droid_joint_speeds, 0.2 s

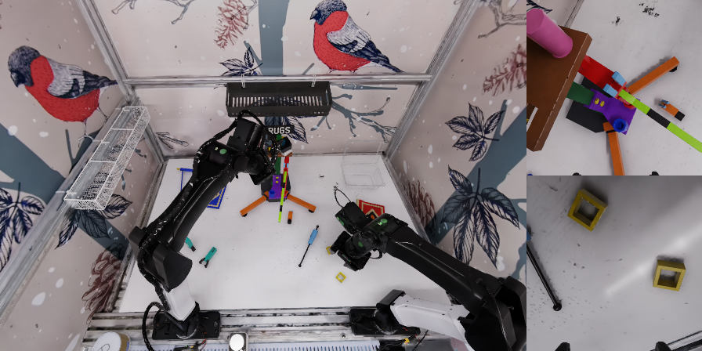R joints 32 66 48 -63 -5 75, 167 -183 113, 9 18 -98, -68 -71 -19, 46. L joints -32 100 113 -60 9 34, 374 40 322, 49 -48 -73, -86 -43 -29, 33. Camera -126 65 876, 65 -1 -76, -2 -100 -1

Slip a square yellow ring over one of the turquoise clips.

[0.12, 0.04, -0.02, -0.09, 0.09, 0.16, 0.46, 0.00, 0.00, 0.00, 0.00, 0.00, 0.00, 0.63]
